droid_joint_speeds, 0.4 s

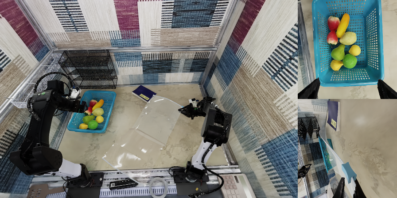R joints -22 109 68 -39 -62 12, 388 -304 99, 41 78 -47, -24 -41 -88, 13. L joints 10 87 95 -73 9 18, 343 339 251, 40 -7 -91, -18 -98 0, 92. Camera -110 -75 883, 62 -1 -79, -4 -100 -2

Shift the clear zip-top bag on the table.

[0.01, 0.11, -0.08, 0.18, 0.06, -0.01, 0.99, 0.00, 0.00, 0.00, 0.00, 0.00, 0.00, 0.00]
